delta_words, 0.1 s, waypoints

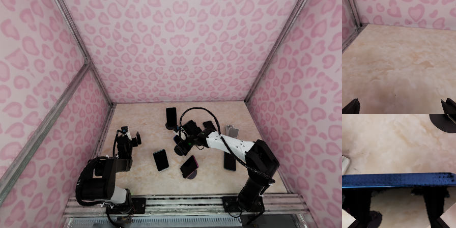R 60 795 427, -39 87 31, 63 1 77, 71. L -277 789 491, -13 34 93, 99 -3 15, 91. Camera 885, -1 77 64, 100 2 0

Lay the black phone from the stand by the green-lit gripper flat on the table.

R left 11 up 31 away 9 tipaway 0 close 11 L right 0
